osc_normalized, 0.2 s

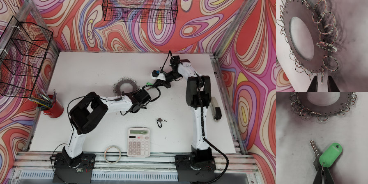R 458 -120 20, -9 72 -68, 99 11 -1, 3. L 350 67 22, 61 31 -73, -66 -31 -69, 14. Camera -123 -5 932, 50 0 -87, 1 -100 1

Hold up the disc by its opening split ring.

[0.000, 0.000, 0.000, 0.000, 0.000, 0.000, 1.00, 0.000, 0.000, 0.000, 0.000, 0.000, 0.000, 1.00]
